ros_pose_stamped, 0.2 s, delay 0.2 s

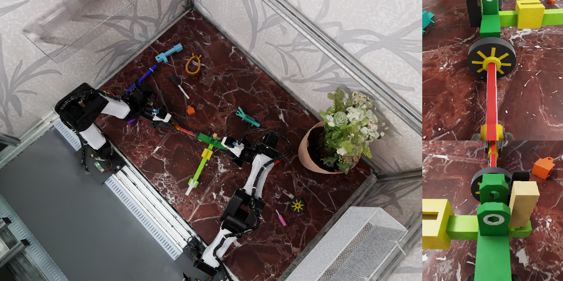R 366 -40 62, -31 81 -50, 94 34 -2, 24. L 287 174 43, 33 -89 -32, -94 -35 -2, 16. Camera 179 -152 1166, 15 15 -98, 71 -70 0
right_pose: {position: {x: 0.3663, y: -0.0398, z: 0.0620}, orientation: {x: -0.500, y: -0.706, z: -0.279, w: 0.416}}
right_gripper: {position: 0.0239}
left_pose: {position: {x: 0.2866, y: 0.1738, z: 0.0432}, orientation: {x: 0.663, y: -0.469, z: 0.484, w: 0.327}}
left_gripper: {position: 0.0163}

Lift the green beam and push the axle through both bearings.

right_pose: {position: {x: 0.3689, y: -0.0415, z: 0.0610}, orientation: {x: -0.501, y: -0.708, z: -0.282, w: 0.411}}
right_gripper: {position: 0.0000}
left_pose: {position: {x: 0.2932, y: 0.1740, z: 0.0400}, orientation: {x: 0.665, y: -0.453, z: 0.474, w: 0.358}}
left_gripper: {position: 0.0000}
